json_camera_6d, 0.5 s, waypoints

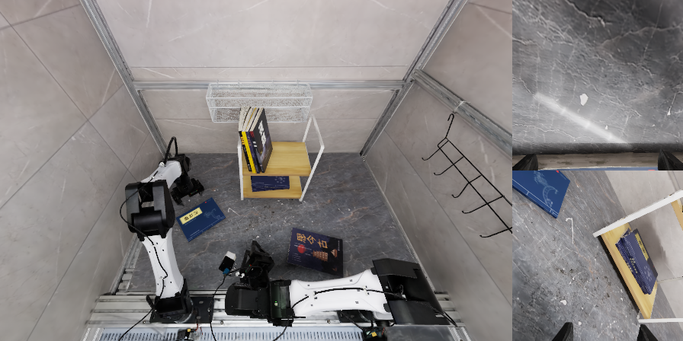R -15 260 623, -22 -47 86, 48 -82 -32, 43. L -303 132 879, 0 64 77, 80 -46 39, 85. Camera 801, 0 -65 -76
{"right": {"position": [-0.015, 0.260, 0.623], "rotation": [-0.849, -0.343, -0.403, 0.482, -0.816, -0.320], "gripper": 0.043}, "left": {"position": [-0.303, 0.132, 0.879], "rotation": [-0.604, -0.610, 0.513, 0.797, -0.462, 0.389], "gripper": 0.085}}

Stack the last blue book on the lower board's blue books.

{"right": {"position": [-0.010, 0.410, 0.626], "rotation": [-0.970, 0.158, -0.184, -0.106, -0.959, -0.263], "gripper": 0.044}, "left": {"position": [-0.303, 0.132, 0.879], "rotation": [-0.604, -0.611, 0.512, 0.797, -0.462, 0.389], "gripper": 0.085}}
